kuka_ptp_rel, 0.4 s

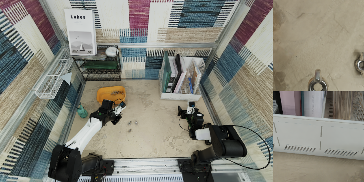R joints -2 86 13 60 -1 -3, 368 -316 98, 97 -2 -26, -1 -100 4, 89. L joints -16 71 46 -30 13 30, 298 183 116, 45 -36 -82, -73 -67 -11, 3. Camera -104 64 904, 62 -1 -79, -2 -100 0

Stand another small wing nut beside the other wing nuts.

L: PTP_REL {A1 -2.92, A2 -5.13, A3 -8.74, A4 2.00, A5 -0.47, A6 -1.89}
L: GRIP(0.0)
